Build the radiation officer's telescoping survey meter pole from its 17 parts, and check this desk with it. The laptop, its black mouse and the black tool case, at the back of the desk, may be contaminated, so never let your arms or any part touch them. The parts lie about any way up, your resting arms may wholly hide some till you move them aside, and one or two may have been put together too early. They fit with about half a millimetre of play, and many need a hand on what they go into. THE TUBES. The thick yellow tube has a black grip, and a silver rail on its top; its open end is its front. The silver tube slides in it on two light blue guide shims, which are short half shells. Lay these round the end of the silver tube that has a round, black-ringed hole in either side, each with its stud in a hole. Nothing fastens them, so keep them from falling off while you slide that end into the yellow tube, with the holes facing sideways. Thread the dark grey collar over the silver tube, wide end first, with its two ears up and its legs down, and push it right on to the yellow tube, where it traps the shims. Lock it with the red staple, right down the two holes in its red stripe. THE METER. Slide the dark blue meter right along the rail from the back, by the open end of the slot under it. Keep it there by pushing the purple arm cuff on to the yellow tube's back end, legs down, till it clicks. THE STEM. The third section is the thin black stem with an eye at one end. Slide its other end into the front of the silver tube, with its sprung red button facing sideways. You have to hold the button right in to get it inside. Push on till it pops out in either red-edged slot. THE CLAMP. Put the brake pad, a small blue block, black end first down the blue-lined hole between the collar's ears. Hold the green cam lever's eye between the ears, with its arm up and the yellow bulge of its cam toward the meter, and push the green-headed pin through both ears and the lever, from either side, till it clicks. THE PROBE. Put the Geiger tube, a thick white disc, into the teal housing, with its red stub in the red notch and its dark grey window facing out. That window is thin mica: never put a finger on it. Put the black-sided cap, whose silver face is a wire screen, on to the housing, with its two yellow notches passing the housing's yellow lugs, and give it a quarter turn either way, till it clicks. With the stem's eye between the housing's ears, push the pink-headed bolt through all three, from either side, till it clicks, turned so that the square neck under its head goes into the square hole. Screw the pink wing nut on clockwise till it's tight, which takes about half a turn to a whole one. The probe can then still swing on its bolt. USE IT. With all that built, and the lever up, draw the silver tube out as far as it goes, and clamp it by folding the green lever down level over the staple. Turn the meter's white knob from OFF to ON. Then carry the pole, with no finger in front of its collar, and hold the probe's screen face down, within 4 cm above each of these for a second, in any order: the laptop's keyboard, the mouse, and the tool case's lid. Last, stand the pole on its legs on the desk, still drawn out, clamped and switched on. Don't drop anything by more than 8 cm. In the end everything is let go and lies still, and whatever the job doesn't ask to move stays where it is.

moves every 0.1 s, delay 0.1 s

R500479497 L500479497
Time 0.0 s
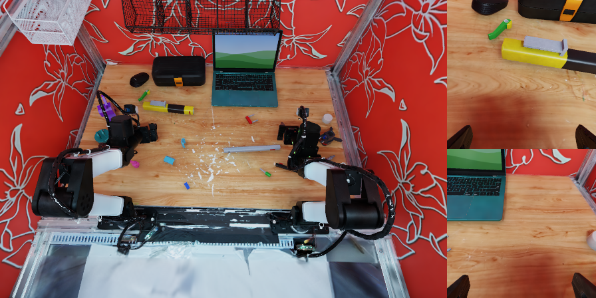C563 R574697377506545589600495495096 L423704382507557582600492497096

R500459494 L500458494
R502440488496500501500 L497439489498500501500
R504433484491500501500 L494431486495500501500
R506455475480499501500 L488444473484501503500
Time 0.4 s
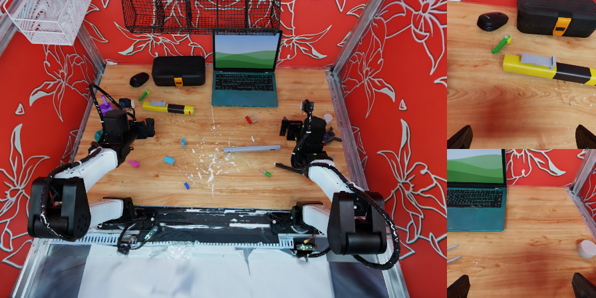C563 R574682376506542591600495495096 L423689382507554584600492497096

R508480466470499502500 L483461461474502504500
R507502463467498502500 L482475456471503505500
R505507463468498502500 L486482454471504504500
R503506466472497502500 L491487455473505503500
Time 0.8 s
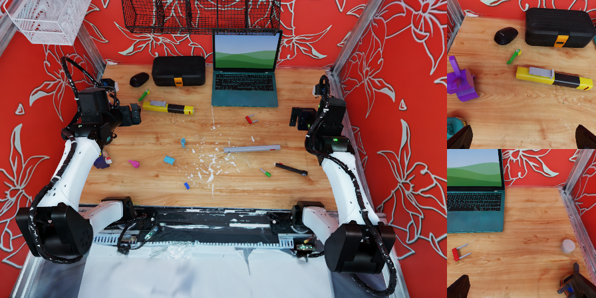C563 R577666370506556583600497495096 L416669377503564577600496499096

R502501469475497502500 L492486458474504502500
R502497473479498502500 L492485462477504502500
R502495475482498502500 L493487465479504502500
R502496479485498502500 L495489469482504501500
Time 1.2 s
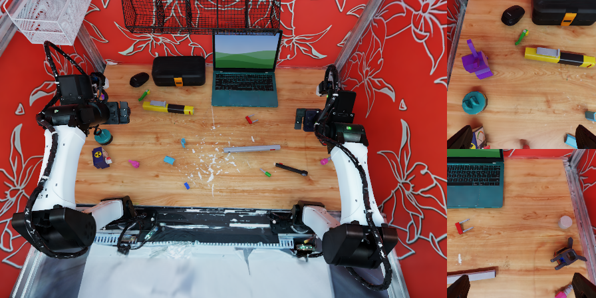C563 R578664363504572569600498497096 L412661368501577564600500499096

R501498483488498502500 L498494474486504500500
R500496484489498501500 L501499481490503499500
R500494485490498501500 L503502486493502499500
R502491486491499501500 L503501491495502499500
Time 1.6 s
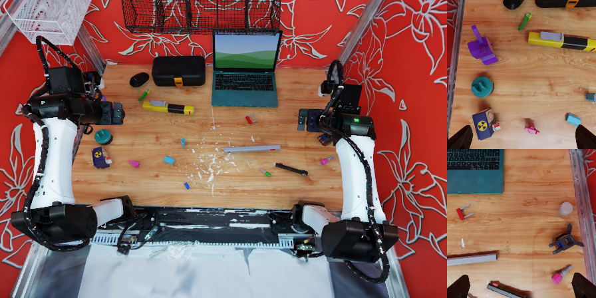C563 R579663359502580560600500498096 L410659362501584555600501497096

R502491487492499501500 L502498494497502499500
R501493487492499501500 L502497496
R501493488492499501500 L502496497
R501493488492499501500 L501496497
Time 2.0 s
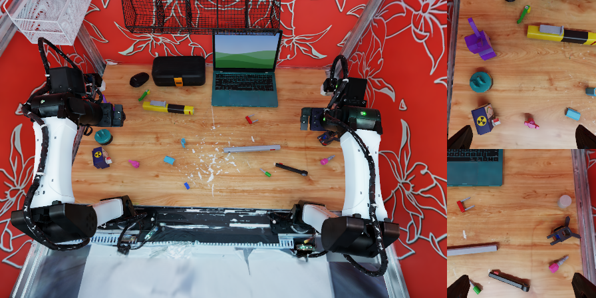C563 R579660356501584554600500498096 L410660361501585552600501496096

R501494490494499501500 L501499498
R500497492496499501500
R499498493497499501500
R500498496
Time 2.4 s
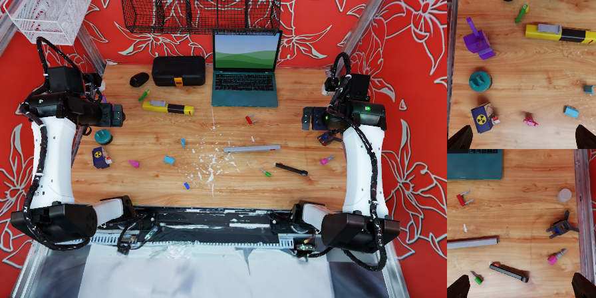C563 R580659354501587550600500498096 L411659360502586552600500495096

R500497497
R500496498
R500496499
R499498499
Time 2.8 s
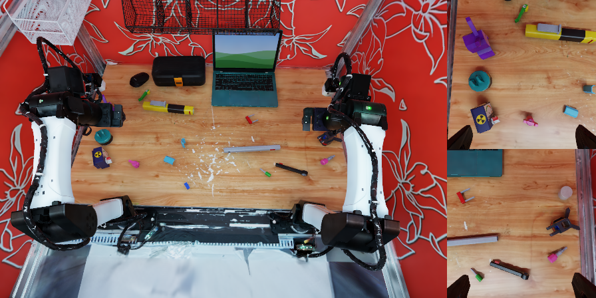C563 R580659353500587549600501498096 L411659360502586551600500495096

hold
hold
hold
hold
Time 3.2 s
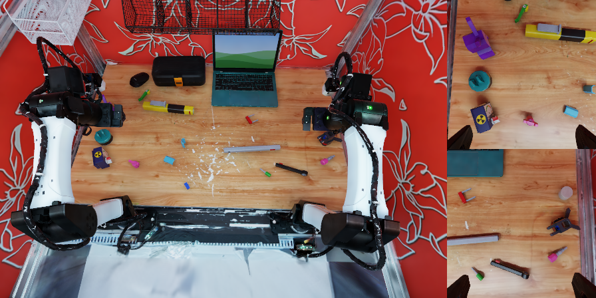C563 R580658353500587549600501499096 L411659360502586551600500495096

L508506502497506504460
L517513503493512508460
L524519503490517511464
L525522502488520513484
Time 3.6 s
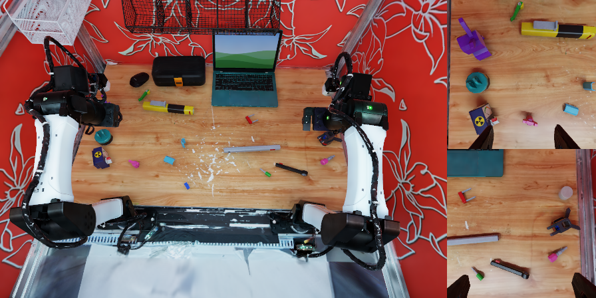C563 R580658353500587549600501499096 L414661361504587549599502487054

L522523500488519515492
L520523499488519516500
L520522499488519516500
L519521499488519516500
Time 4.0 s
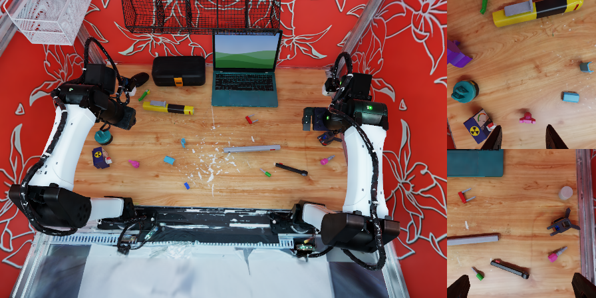C563 R580658353500587549600501499096 L424668362503593537593511465042

L519520499488520516500
L520519499488520516500
L520519499489520517500
L519519499489520517500
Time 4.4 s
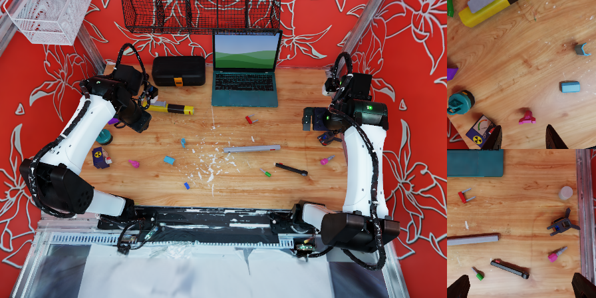C563 R580658353500587549600501499096 L433675362498597526581517444042

L518519499489520517500
L518518499488520517500
L518518499488521517500
L518518498488521517500
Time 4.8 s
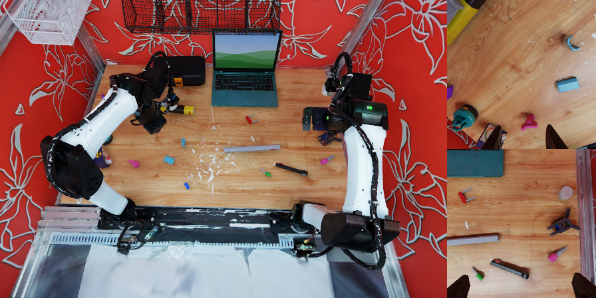C563 R580658353500587549600501499096 L441682363490598517564520426042

L517518497488521517500
L517518497487521517500
L517518497487522517500
L516518496487522518500
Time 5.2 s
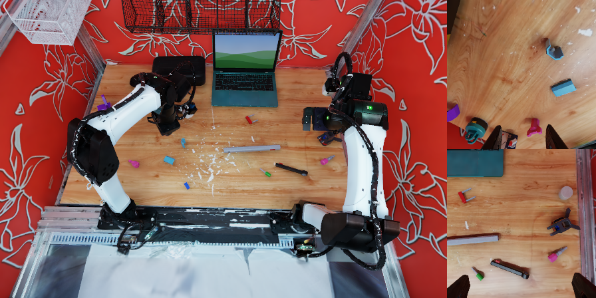C563 R580658353500587549600501499096 L450689365480598510544518412042

L515517495487522518500
L515516495486522518500
L513515495487521518500
L509513494488519517500
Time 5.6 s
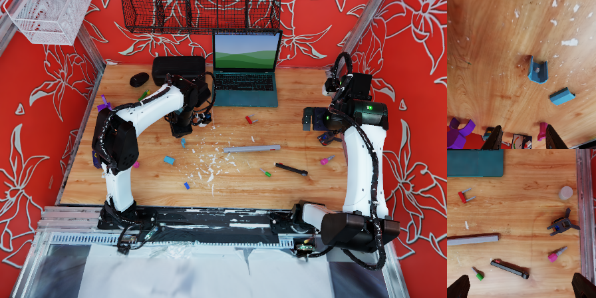C563 R580658353500587549600501499096 L458695366470595506522513403042

L505510492489517516500
L498504492491512513500
L497502492492510512500
L496502492493509512500
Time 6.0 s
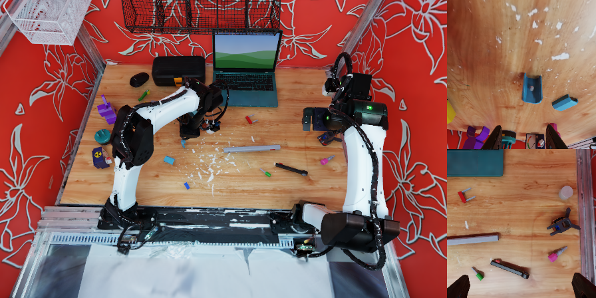C563 R580658353500587549600501499096 L463699367463593504507507401042

L498503492493509512500
L499505491492509512500
L498504491492509511500
L497504491493509511500
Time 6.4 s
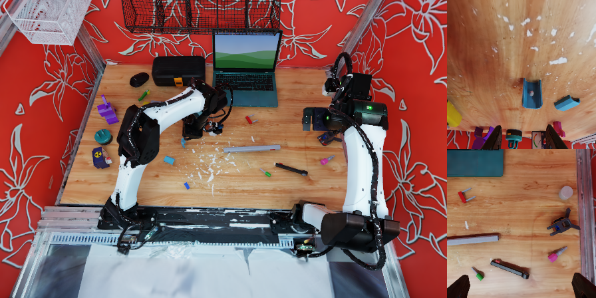C563 R580658353500587549600501499096 L465701367459591504500504400042

L496502491493508511500
L495501491494506510500
L493499492495504509500
L491498491495503509500
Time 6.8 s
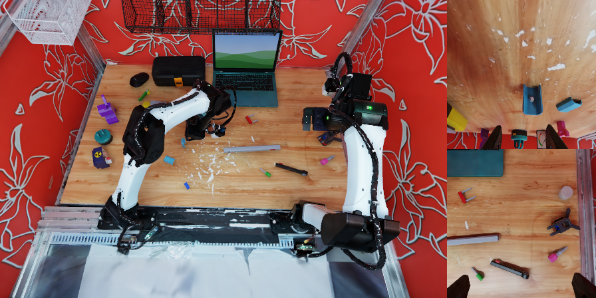C563 R580658353500587549600501499096 L467702367457590504495502400042

L491498491496503508500
L491499491496503508500
L491499490496503508500
L491500491496502507500
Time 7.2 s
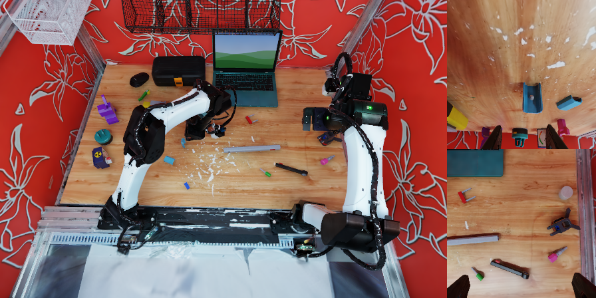C563 R580658353500587549600501499096 L466702367456590504494501400042

L493501493497501506500
L495501495498501504500
L497501497
L498501498
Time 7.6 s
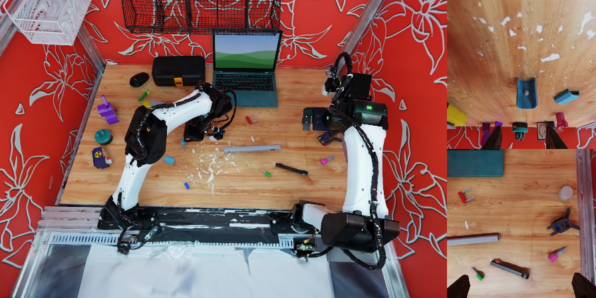C563 R580658353500587549600501499096 L465701365451587503492499400042

hold
hold
hold
hold
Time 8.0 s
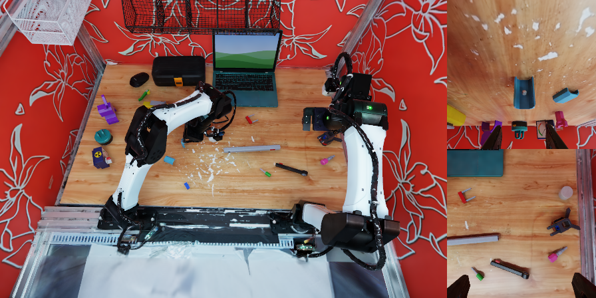C563 R580658353500587549600501499096 L464702365450587502492498400042

hold
L499509500500498499500
L498517500500496499500
L499522501501496498500
L502520504502496497500
L503519505503496496500
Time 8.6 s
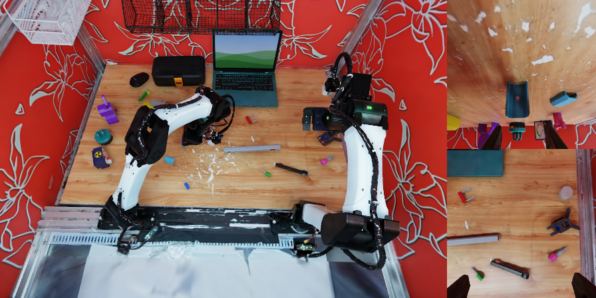C563 R580658353500587549600501499096 L462705363448585500492495400042

L503518506503496496500
L502517505503496497500
L502513506503496497500
L501513506503496497500
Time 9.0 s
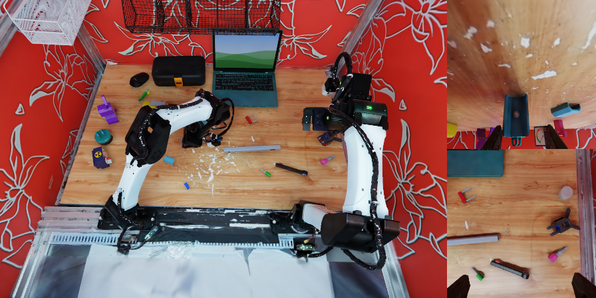C563 R580658353500587549600501499096 L462709363448586500493496400042

L500513506502496497500
L499513506502496497500
L499512506502496497500
L500510505502497497500
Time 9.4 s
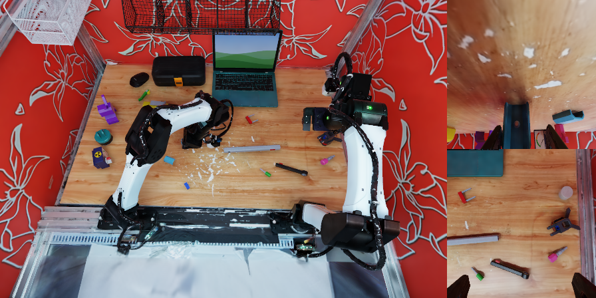C563 R580658353500587549600501499096 L461712363448586500494496400042

L501507505502497497500
L502505505502497497500
L502504506502497497500
L502504505502497497500
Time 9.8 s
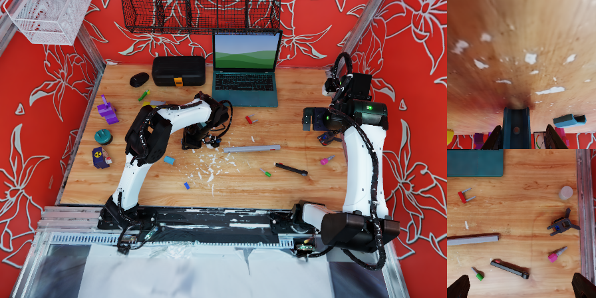C563 R580658353500587549600501499096 L461713363448586500494496400042

L502504505502497497500
L502504504501497497500
L502503502
L502502501
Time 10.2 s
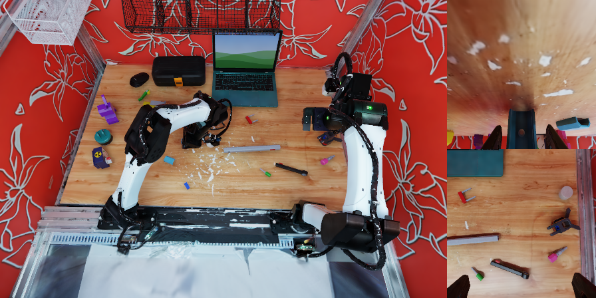C563 R580658353500587549600501499096 L461713364450587500495498400042

L502501500
hold
hold
hold
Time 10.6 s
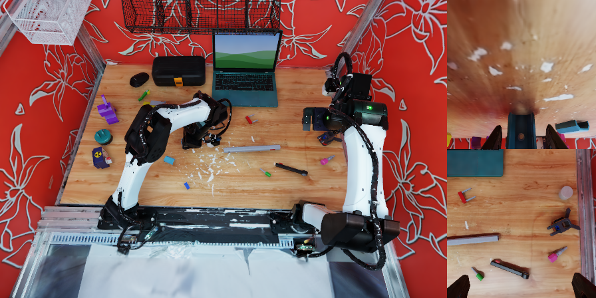C563 R580658353500587549600501499096 L461714364451587499497497400042

hold
hold
hold
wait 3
L500500500500500501480
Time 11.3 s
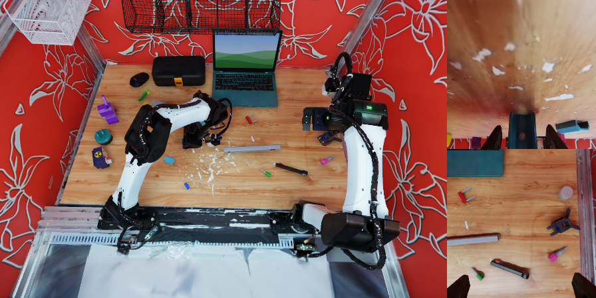C563 R580658353500587549600501499096 L462714364451587500497498400042

L500500500500501501480
L500500500500500501489
L499499499
hold
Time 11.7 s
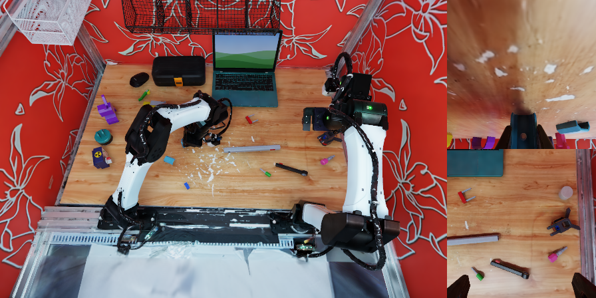C563 R580658353500587549600501499096 L462714364451587500497498400024

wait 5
L500485499500501499500
L501470499499502497500
L505470499498503489500
L508473498498504481500
L509480496496505474500
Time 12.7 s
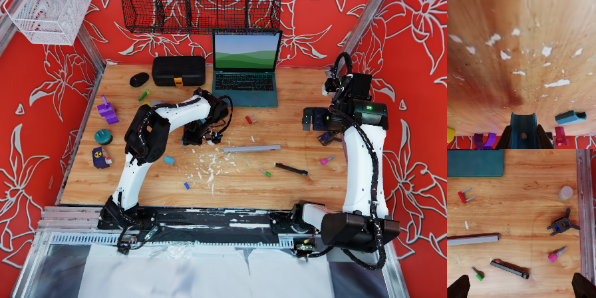C563 R580658353500587549600501499096 L463710365453588499496497400024

L512487497496506471500
L517494499497507469500
L521498500497508468500
L523498501498508466500
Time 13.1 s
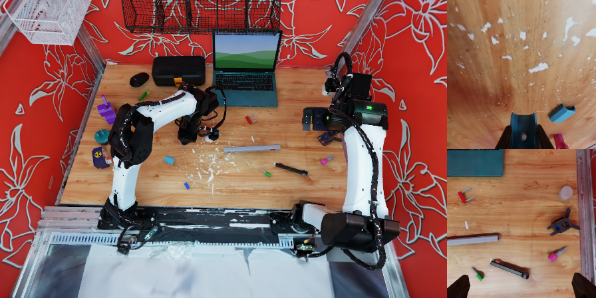C563 R580658353500587549600501499096 L463707362472596494493491401024

L525495503499508465500
L526493504500508464500
L527492504500508464500
L527491503500509464500
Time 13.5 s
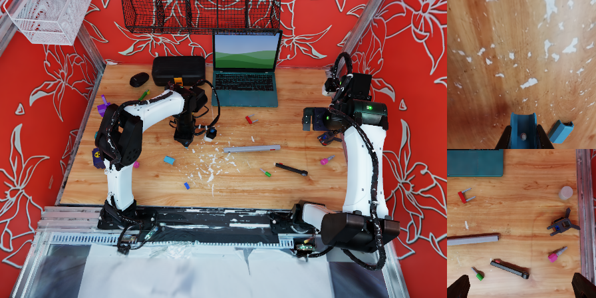C563 R580658353500587549600501499096 L466709361497599487487487402024

L527490503500509464500
L527489503501509463500
L527487503502508463500
L527485502502508463500
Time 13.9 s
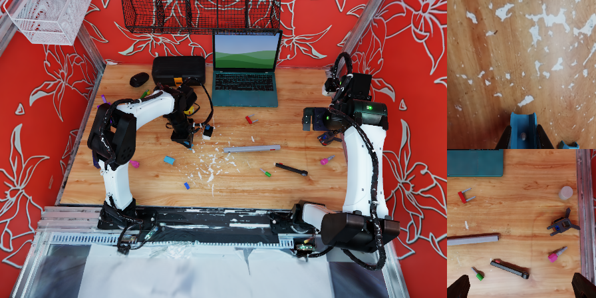C563 R580658353500587549600501499096 L470711360523595480480484403024

L527483503503508463500
L527482503503508462500
L525483502503508462500
L524484501502508462500
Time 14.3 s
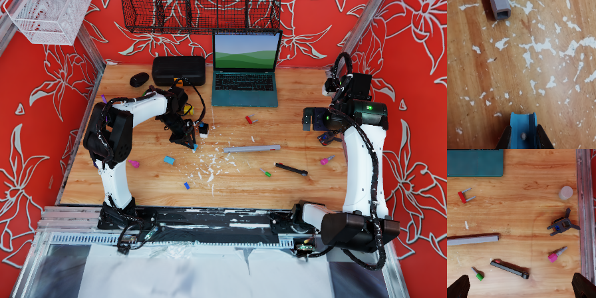C563 R580658353500587549600501499096 L475710359546585474472486405024

L524486501501507462500
L523491500500507463500
L521494498500507463500
L517497499501505470500
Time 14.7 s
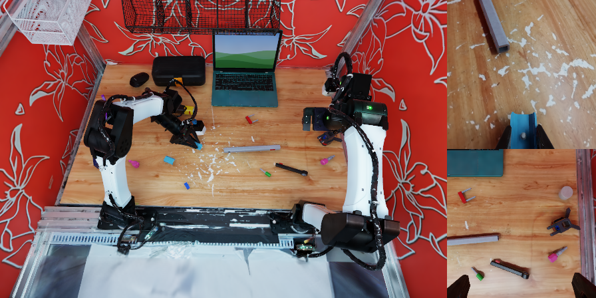C563 R580658353500587549600501499096 L480709358567568468465491407024

L514497501503504477500
L511497502505502483500
L509497503505501486500
L507499502504501488500
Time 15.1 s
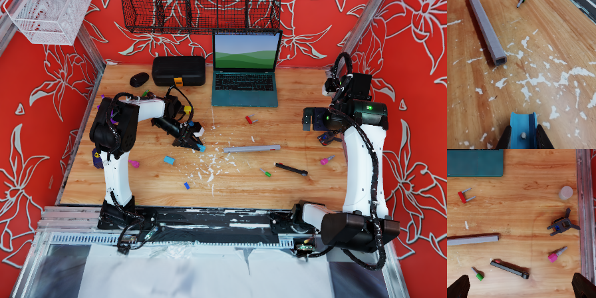C563 R580658353500587549600501499096 L482711357574557465461494408024

L506501502503500489500
L505503502503500490500
L505500502503500490500
L505496503503500491500
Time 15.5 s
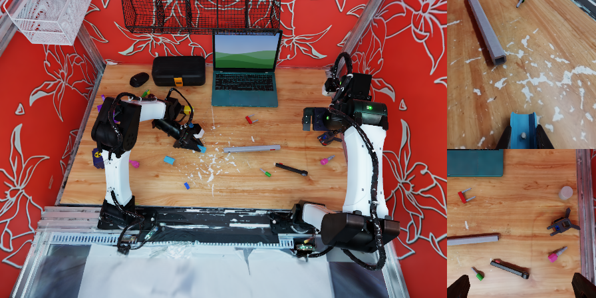C563 R580658353500587549600501499096 L483713357576555464460495408024

L504494503503500491500
L504493503503500491500
L504493503503500491500
L504493502503500492500
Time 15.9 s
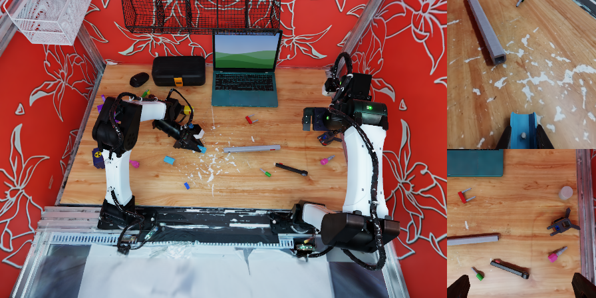C563 R580658353500587549600501499096 L483714357576554464460496409024

L503494502502499493500
L503496501501500495500
L502496501501500497500
L501497501
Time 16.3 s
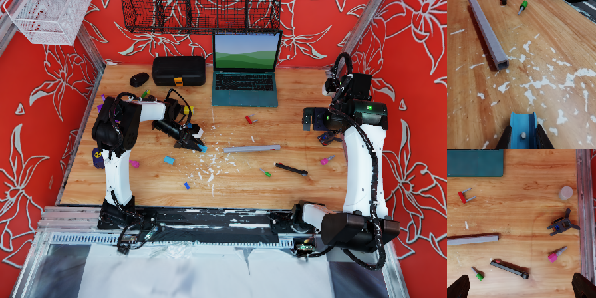C563 R580658353500587549600501499096 L484713358579550465460500408024

hold
hold
hold
L500502500500499501500
L501504500499499502500
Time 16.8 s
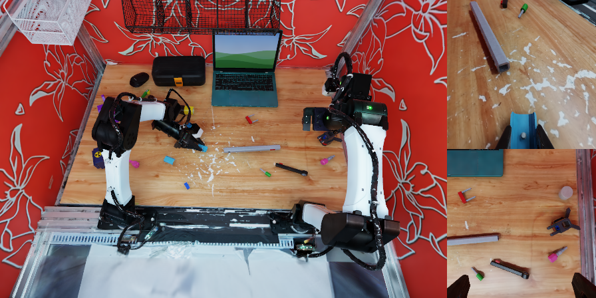C563 R580658353500587549600501499096 L484712358580549465460501408024

L501506500498498503500
L501508500497498504500
L501507499496498504500
L500507498497499503500
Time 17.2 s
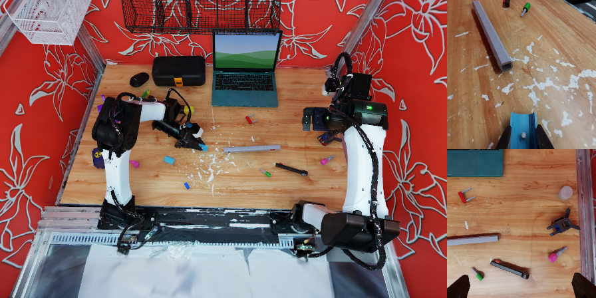C563 R580658353500587549600501499096 L485712359580549467461501408024

L500507497497499503500
L500507497497500503500
L500507496497500503500
L500506496497500503500
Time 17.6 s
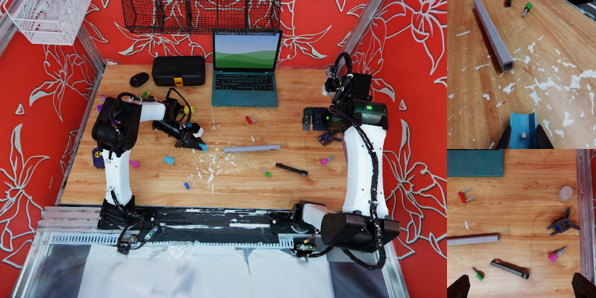C563 R580658353500587549600501499096 L485713359581549467462501408024

L500505497498500503500
L499504498499500503500
L499504498
L499503498
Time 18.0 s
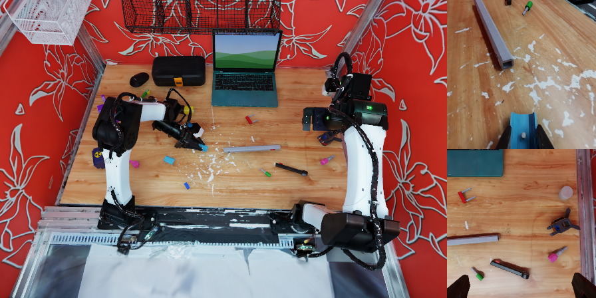C563 R580658353500587549600501499096 L485713359580550467462498407024

L499502499
hold
hold
hold
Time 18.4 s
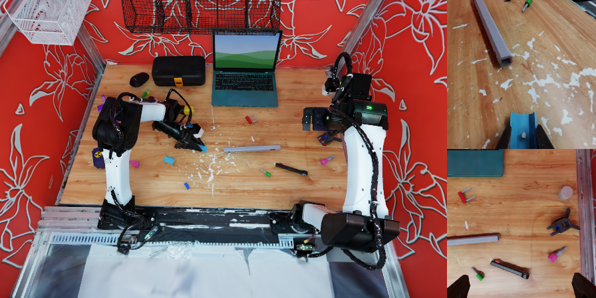C563 R580658353500587549600501499096 L484714358579551467463497407024

L501500500500500500513
L501500500500500500513
L501500500500500500508
hold
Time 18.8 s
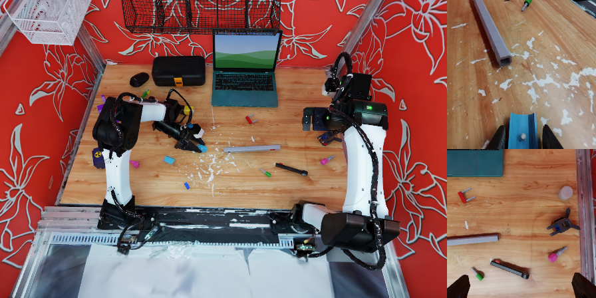C563 R580658353500587549600501499096 L484714358579551466462497407036

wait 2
L491486504
L483473507
L496467507502496505500
L510465508504491509500
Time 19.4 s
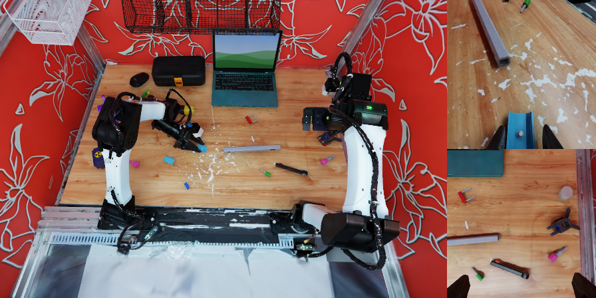C563 R580658353500587549600501499096 L483712359579551466463496407036

L528471502505489513500
L541478502506487515500
L534489505504487513500
L533494510504484513500
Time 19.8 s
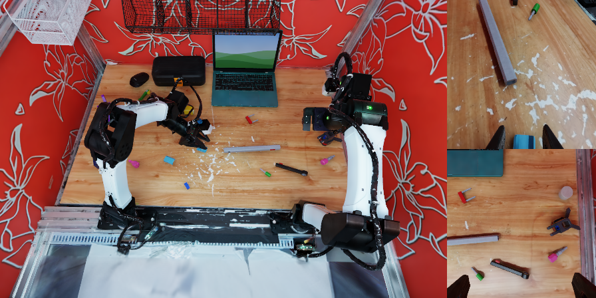C563 R580658353500587549600501499096 L491706357574562472468495405036

L533494512505482514500
L528490513507484512500
L533485512508485511500
L533481516509484510500
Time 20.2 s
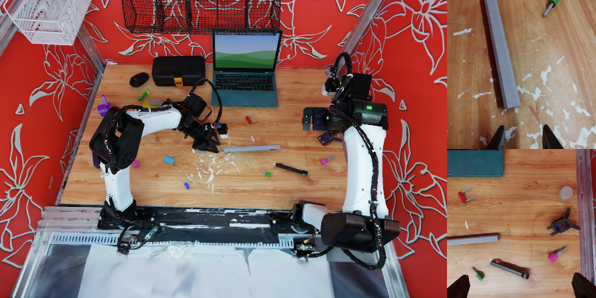C563 R580658353500587549600501499096 L501709355564574480480491402036

L533479519510485508500
L523481518509488505500
L518486516507489504500
L515490515506490505500
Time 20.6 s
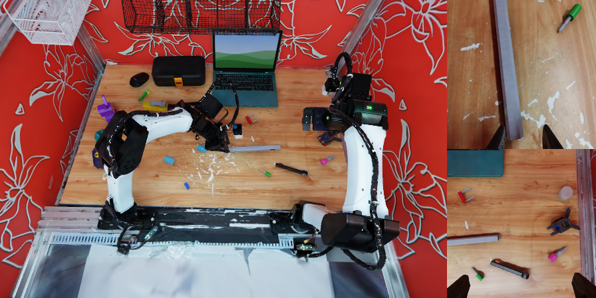C563 R580658353500587549600501499096 L510707355558581490490494401036

L517490514506491504500
L517492511505493504500
L513494508504494504500
L511495509503494503500
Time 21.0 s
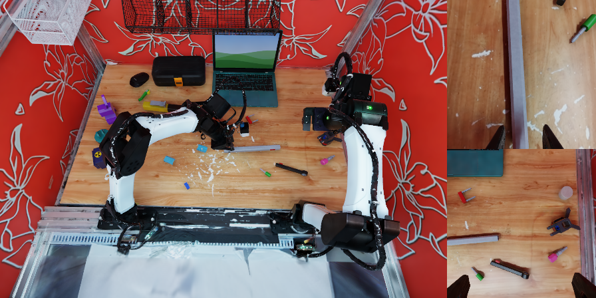C563 R580658353500587549600501499096 L514706357554584496497497400036

L510494509503494503500
L511493509504495502500
L511492508504496502500
L508492508504497501500
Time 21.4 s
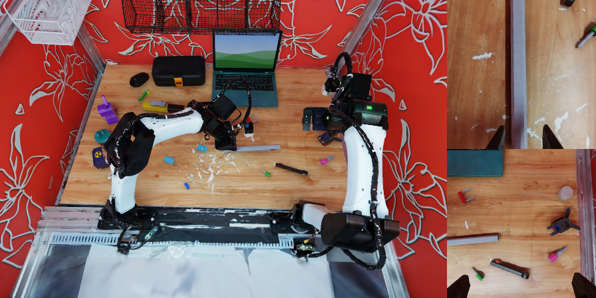C563 R580658353500587549600501499096 L516706357551586499501498400036

L506493509503497500500
L504493509503498499500
L504493509503499499500
L504492509503499499500
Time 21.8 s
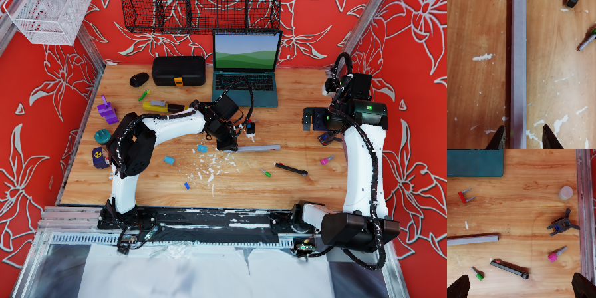C563 R580658353500587549600501499096 L517706357549587499503498400036

L505492509504499498500
L504493507503499498500
L502496505
L503496504
